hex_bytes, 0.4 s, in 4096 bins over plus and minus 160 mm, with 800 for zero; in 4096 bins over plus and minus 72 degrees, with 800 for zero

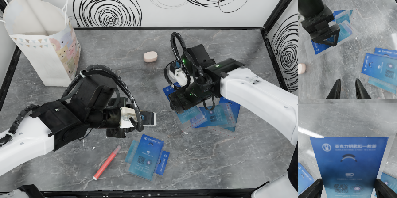R 125 621 321, -21 96 20, 85 8 52, 79. L -20 554 229, 68 69 25, -3 37 -93, 24. Camera 721, 1 88 47, 100 -1 0

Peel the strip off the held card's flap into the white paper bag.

88A66F78A8A68ADA274C7800800800800800800BDA
